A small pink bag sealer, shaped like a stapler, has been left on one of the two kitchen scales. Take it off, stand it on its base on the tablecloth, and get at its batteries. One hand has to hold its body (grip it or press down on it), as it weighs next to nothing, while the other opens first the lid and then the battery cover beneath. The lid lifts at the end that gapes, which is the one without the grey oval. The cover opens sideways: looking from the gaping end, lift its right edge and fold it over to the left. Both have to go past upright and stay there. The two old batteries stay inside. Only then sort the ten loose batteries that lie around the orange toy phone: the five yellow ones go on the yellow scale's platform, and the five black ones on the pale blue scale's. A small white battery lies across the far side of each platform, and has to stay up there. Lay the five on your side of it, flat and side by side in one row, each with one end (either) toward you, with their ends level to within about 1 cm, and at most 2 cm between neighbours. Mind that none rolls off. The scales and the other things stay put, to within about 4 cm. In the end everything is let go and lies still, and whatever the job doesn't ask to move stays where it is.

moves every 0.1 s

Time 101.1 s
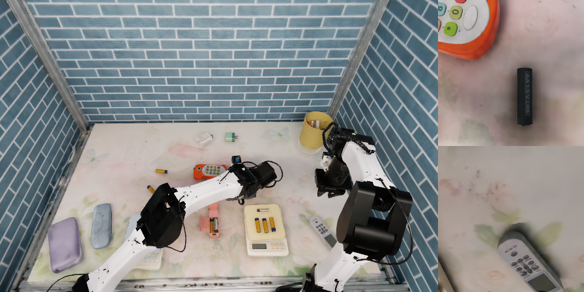C549 R585686356500600499599500485030 L514706375489584553599503515029

L509498505505500499500
L508496504504500499500
L507493503504500499500
L506492503503500499500
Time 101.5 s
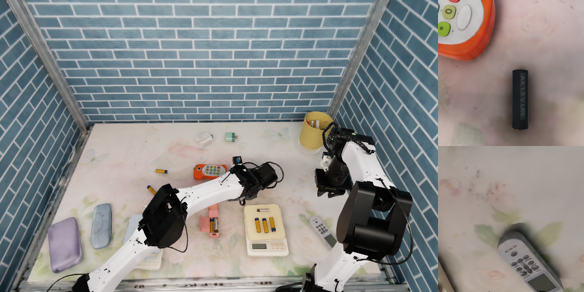C549 R585686356500600499599500485030 L515707375489583554599503516029

L505492502503500499500
L504494501
L503496500
L502496501
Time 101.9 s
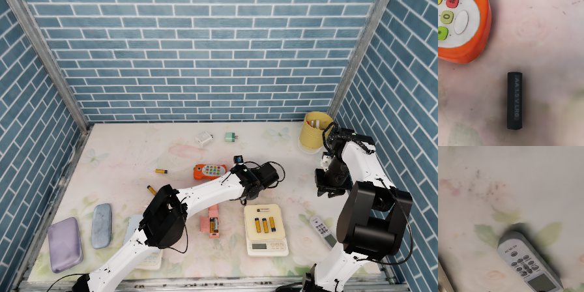C549 R585686356500600499599500485030 L516706376490582556599501516029

L501498501
hold
hold
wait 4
L497508511500501501500
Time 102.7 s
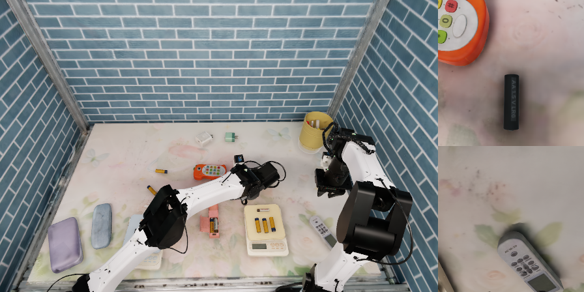C549 R585686356500600499599500485030 L517705376490582557599501516029

L496515523500502501500
L496525526
L497529527
L500522519
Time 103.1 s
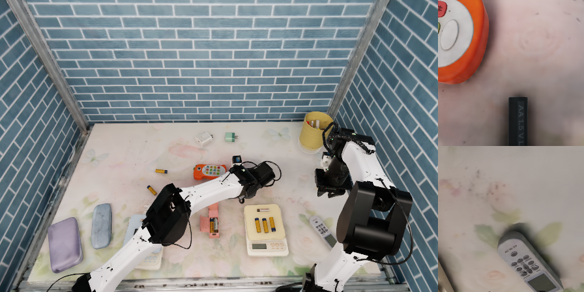C549 R585686356500600499599500485030 L514713382488582556599504515029

L504516510500503498500
L504509504500503498500
L504505502499503498500
L503504500499502499493
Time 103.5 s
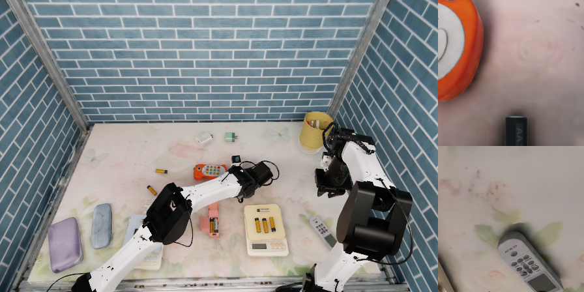C549 R585686356500600499599500485030 L515715384489581558599503515028

L502504499498502499493
L502504499
L501504499
L501503499
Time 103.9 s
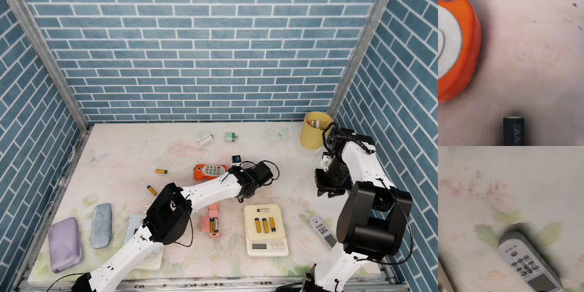C549 R585686356500600499599500485030 L515715384490581558599502514023

L501503498
L501503497498501500477
L500503496498501500477
L498503497498501501487
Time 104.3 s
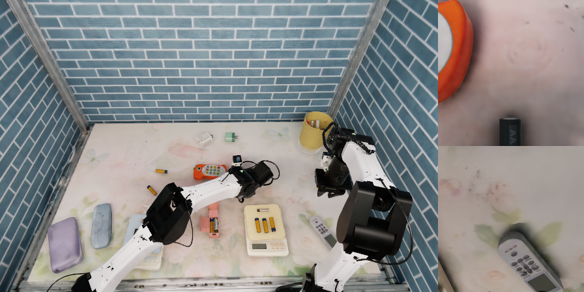C549 R585686356500600499599500485030 L516715385491581558599501514013

L498503497498500501487
L498502497498500501487
L498502497
L498502498
L498488497
L498474497
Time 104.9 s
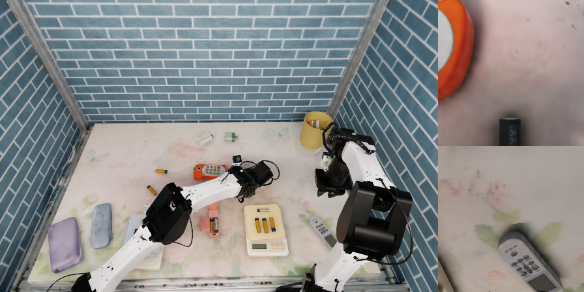C549 R585686356500600499599500485030 L515715384491582556599502513013

R492500501501499500500 L498460498499501500490
R483500502502497500500 L500447503502502499490
R476500503502496501500 L502438506504503498490
R480500501502497501500 L503443508506503497490
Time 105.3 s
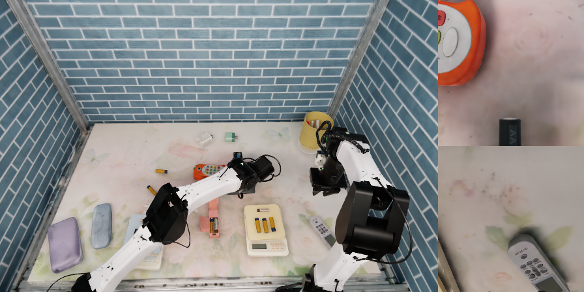C549 R580686358500600500599500489030 L515707381491585551599505509013

R474500500503497501500 L499441507506503497490
R466500500504496501500 L493442504505504498490
R456499501505494501500 L493429504506504496490
R467499501505497501500 L497430508508503494490
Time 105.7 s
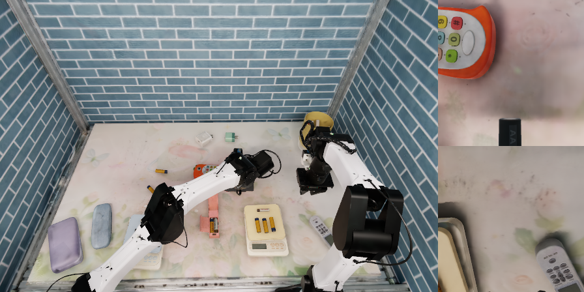C549 R569686359499600503600502497030 L513700379490587548600509504013

R469499501505498501500 L489433504510503492490
R467500502505498501500 L478443497509504493490
R460500503506496502500 L470449492508505494490
R469500501505497501500 L487449505511503490490
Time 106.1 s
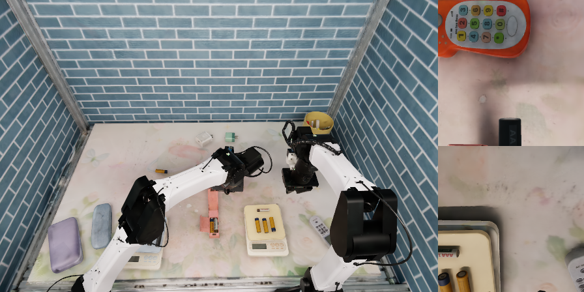C549 R560686360497600506600503503030 L503694373489589545599512499013

R470499502505498502500 L491456507513503488490
R468499503505497501500 L486467502512503490490
R460499504506496502500 L474473494509504492490
R468499503505497501500 L485467502511503490490
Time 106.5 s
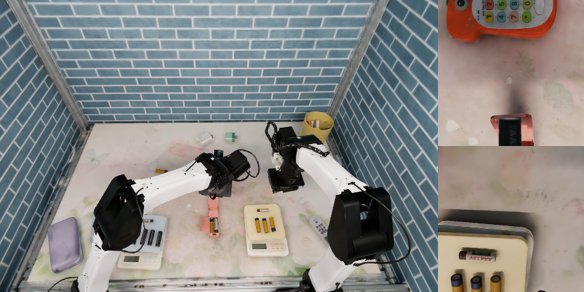C549 R547686361495599510599504511030 L493691366493589544599511495013

R470500504505497501500 L487463506513502488490
R468500506505497501500 L485465504513502489490
R460500507506496501500 L476470497511503491490
R469500507505497501500 L485469502511502491490
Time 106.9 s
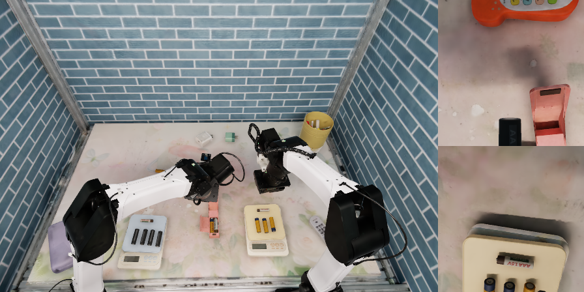C549 R535687361492599512598505518030 L483689361497589545599508491013

R470499510506498501500 L485469503512502491490
R468499512506497501500 L483471501512502491490
R460499513507496501500 L474475495510502493490
R468499510506496501500 L483472501511501492490
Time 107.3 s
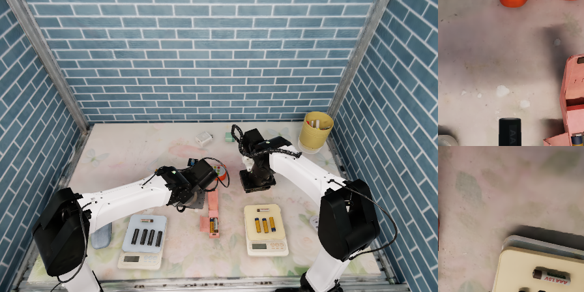C549 R523687362489598514597507525030 L474688355499589545599507489013

R470499511507497501500 L484471503511501492490
R468498512507497501500 L481474500511501492490
R460498514508496501500 L472477495511501493490
R467498511507497500500 L481476500511500493490
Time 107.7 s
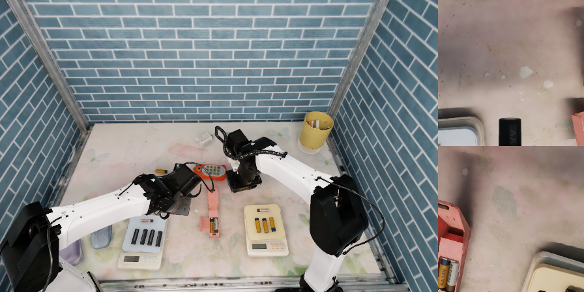C549 R512687363486598517595508531030 L464687349502589545599505487013

R469498511507497500500 L482475501511501493490
R468498512507497500500 L480477500511501494490
R461498514508495501500 L471480494510501495490
R469499511507497501500 L480478499510500495490
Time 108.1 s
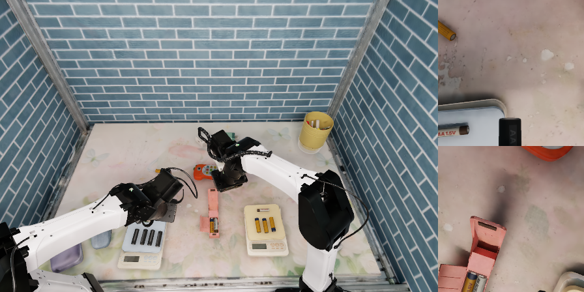C549 R501687365484597520592507538030 L455686344504588547599503485013

R469499511507497501500 L479479498510499495490
R467498512507497501500 L475482496510498496490
R458497513508495501500 L466484490509497497490
R467499510507496501500 L476482496510497497490
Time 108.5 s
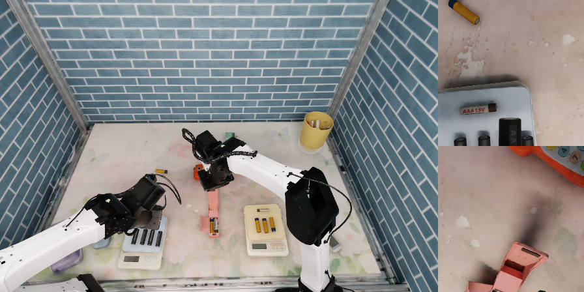C549 R490687366481596522589507544030 L445685339505587548599502487013

R468499510507496501500 L477486496509498497490
R467499511507496500500 L474493495509497498490
R458498514508495501500 L466497491509496498490
R468499509507496500500 L476492496509497498490
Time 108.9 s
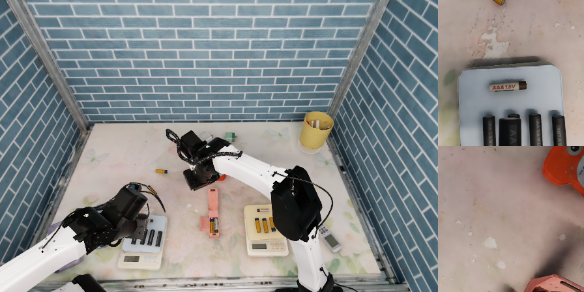C549 R480687368478594525587507549030 L437687334504587549599502489013

R469500508506496500500 L481499499509498498490
R468499510507495500500 L482508500509498498490
R459499512508494501500 L477517498509497498490
R470502507506495499500 L486504504511498497490
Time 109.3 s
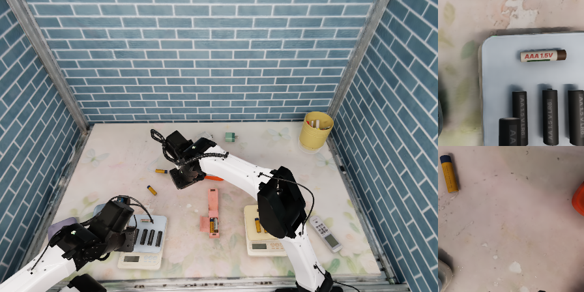C549 R468687370474593528584507554030 L428695327502588547600503492013

R471507505506494499500 L492500510513499497490
R470511507506494499500 L493501512513499497490
R463514510508493499500 L489509509512498497490
R471512507507494499500 L493501512512498497490
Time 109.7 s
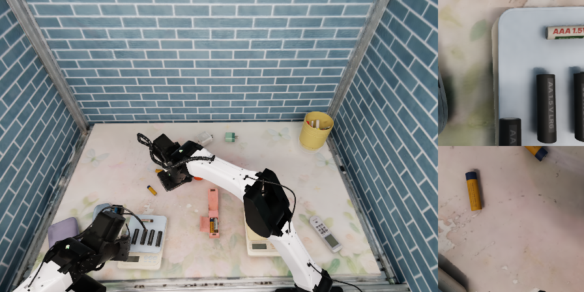C549 R458689371472592529580506560030 L423702324501588548600502493013

R472516506507494500500 L500490517512499497490
R474518508507494501500 L505482520512500497490
R470518512509494502500 L504481520512499498490
R472519511508494502500 L503482520512499498490
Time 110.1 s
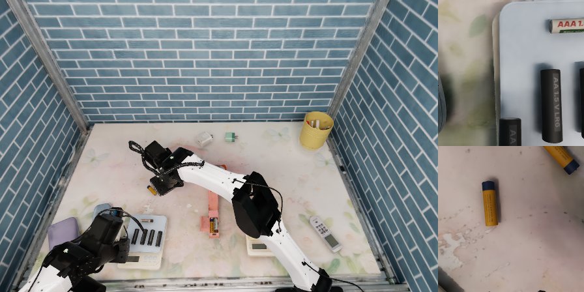C549 R450696372470591529576504565030 L422704323503587549600501493013

R475516509508494502500 L503482520512499498490
R478510509507495502500 L502483518511498498490
R480506509507496502500 L501485514509498499490
R482504508507497502500 L500488510507498499490
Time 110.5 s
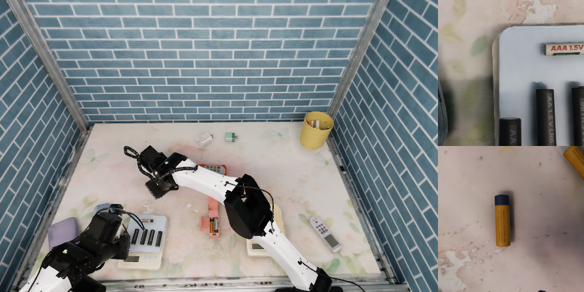C549 R444702373468590530572502569030 L423701327503583555600500493013

R486505506506498502500 L500491507504499499490
R487506505506498501500 L501495504
R488506506505498501500 L501498501
R488507506505498501500
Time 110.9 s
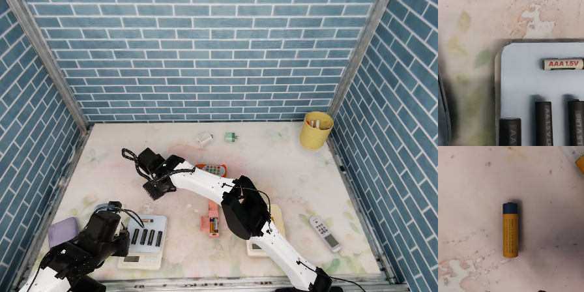C549 R442704373467589531571502571030 L423699329504581558600500494013

R488506506505498501500
R490503505505499501500 L500501499
R491501504505499502500 L500501499
R493499504505500502500 L500501499
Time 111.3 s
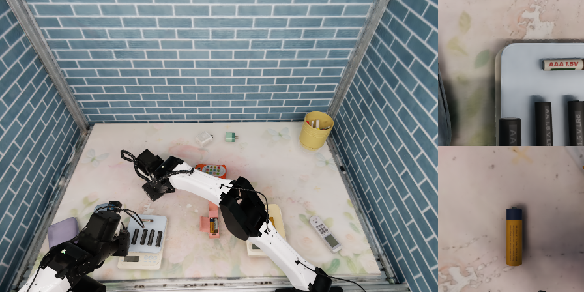C549 R440705373466589531570501572030 L423699329504581558600500494013

R494499504504500501500 L500502498
R496501503504500500500 L500502498
R497501503503500500500 L500502498
R497501503503500500500 L500501498
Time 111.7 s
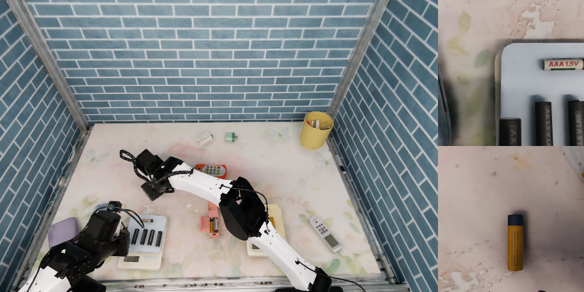C549 R439705374465588533570501572030 L423699329504581558600500494013

R498502502 L500501498
R500503501 L500501499
R500503500
R501504500
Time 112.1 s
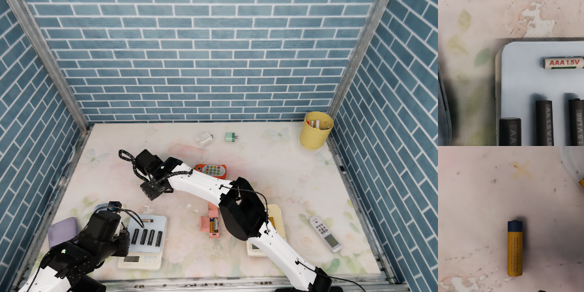C549 R439704375465587535570499572030 L423699329503582558600500494013

R502504499
R501503499
R501502499
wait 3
R494508508 L500506505
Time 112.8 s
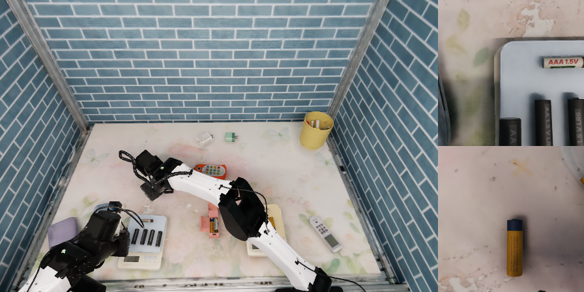C549 R439705375465587535570499572030 L423699328504582557600500494013

R486514517500502500500 L501511511
R485522519 L502517511
R492527515 L503522509
R503521507498502498500 L503519505503502499490
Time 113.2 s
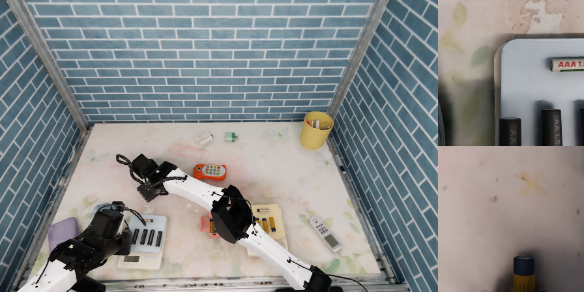C549 R433715378465587535570499572030 L423704330503584555600501494013

R503510506 L502513505504501499490
R503502505 L502507505504501499490
R503502504 L502504504
R503502504499502500493 L501503502
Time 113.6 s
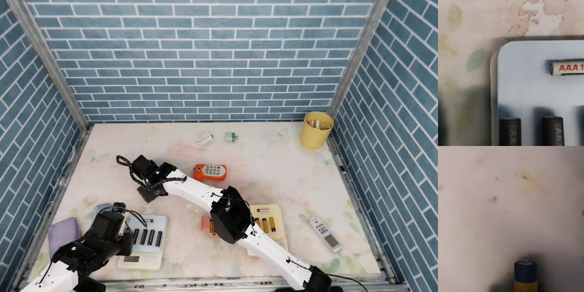C549 R433715379465587535570499572030 L423706331504582557600500493013

R503502504499502500493 L501504501
R503502503 L500505500
R504502503 L500505499
R504502503 L500504499
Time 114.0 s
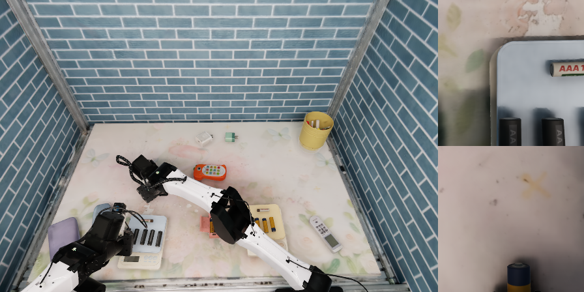C549 R432715379465587535570499572024 L423706331504582557600500493013

R504502503
R504502502499501499476
R504502501499501499476
R503502500500501499488
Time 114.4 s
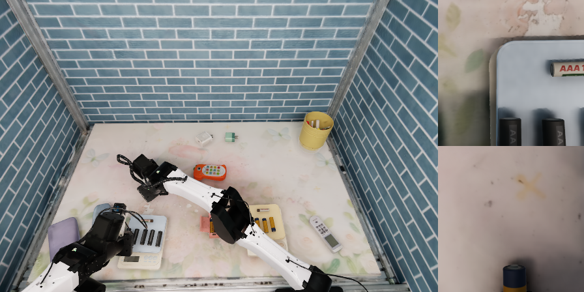C549 R433716379465587535570500571013 L423707332504582558600500493013

R502502500500500499488
R502502500500500499488
R502502500 L499500500500500500514
R502502500 L499500500500500500505
R502502500
R502502500
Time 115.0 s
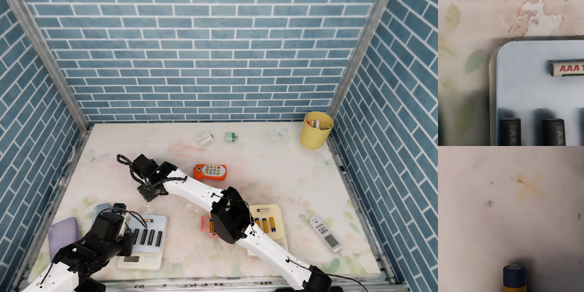C549 R433716379465587535570500571013 L423707332504581558600500493018

R502502500
R502502500
R502502500
R505488497 L501487499
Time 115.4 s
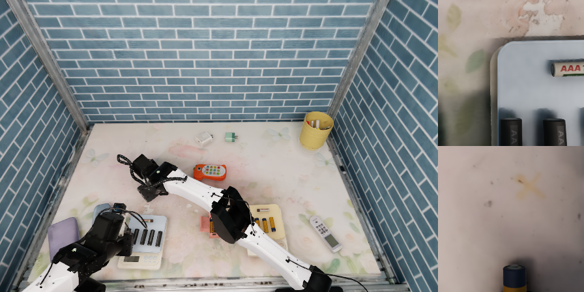C549 R433716380465587535570500571013 L423707331504581558600500493018

R509474495 L501474499
R514462491500503499490 L501468494499504501500
R517449488500505500490 L500468489498509502500
R514437487501506503490 L499477480495513504500
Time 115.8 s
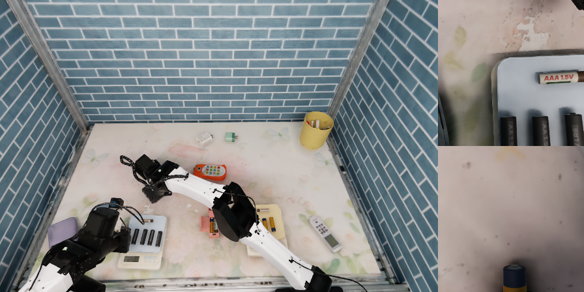C549 R440714376474591533572496569013 L424697331506580560599500489018

R502437493503505507490 L498488481494511504500
R498428496505506509490 L501494490493513504500
R500426496506507510490 L503497499493515504500
R505424494505508509490 L505494507495517504500
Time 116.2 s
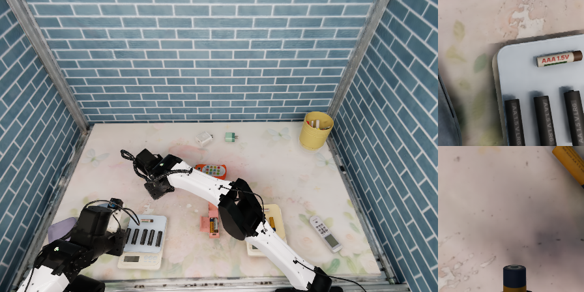C549 R445704375477591534577496564013 L422696329508584554598504479018

R501432496505506509490 L507493507497515502500
R509442494505506509490 L509493514499516501500
R519454489505506508490 L510493523500517501500
R528458486505507509490 L511493530500519501500
